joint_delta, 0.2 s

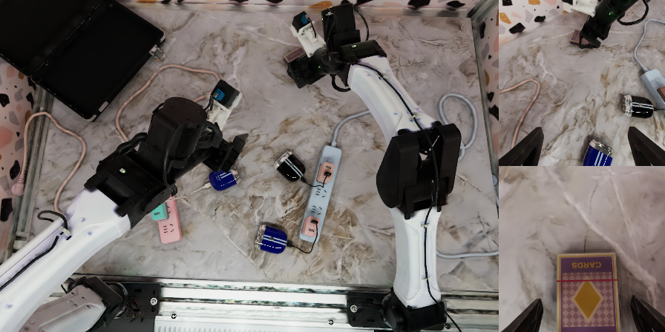R joints 16 148 124 -37 -11 -17, 582 -112 27, 44 32 -84, 58 -81 0, 83. L joints -35 85 62 -20 0 1, 345 65 192, 61 -43 -67, -58 -82 0, 81. Camera 132 8 769, 23 2 -97, 4 -100 -1

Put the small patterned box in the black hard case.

R501516514498506503499 L500500500500500500501
